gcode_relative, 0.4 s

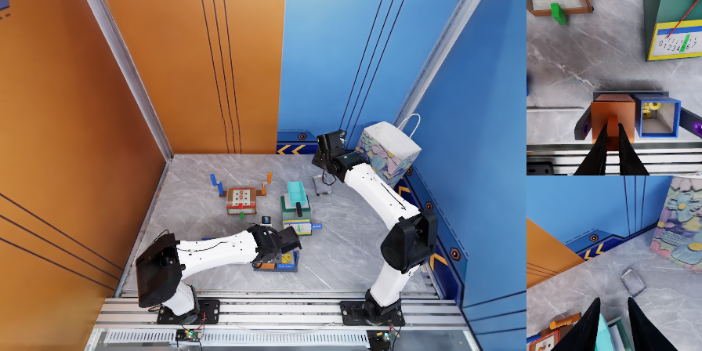R 483 -180 262, 76 -12 -64, -34 -91 -23, 35. L 171 50 103, 34 0 -94, -2 -100 0, 12. Camera -124 54 879, 64 1 -76, 1 -100 0

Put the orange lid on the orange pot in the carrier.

T1 G91 G1 X0.0 Y0.0 Z0.0 A0.0 B0.0 C0.0 S35.8
T2 G91 G1 X0.4 Y-0.1 Z-0.1 A0.0 B0.0 C0.0 S0.0
